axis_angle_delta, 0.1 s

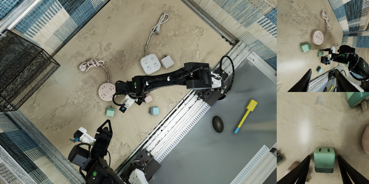R 270 49 16, -5 25 -97, 99 13 -2, 67. L 256 226 188, 40 -65 -64, 19 -62 76, 57. Camera 212 63 1011, 6 -6 -100, -73 -68 0

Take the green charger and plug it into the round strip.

right position: 0.0 0.0 0.0; rotation: -0.28 -0.39 -0.88 0.1; gripper: 6.3
left position: 0.0 0.0 0.0; rotation: 0.17 -0.99 0.00 0.1; gripper: 5.7
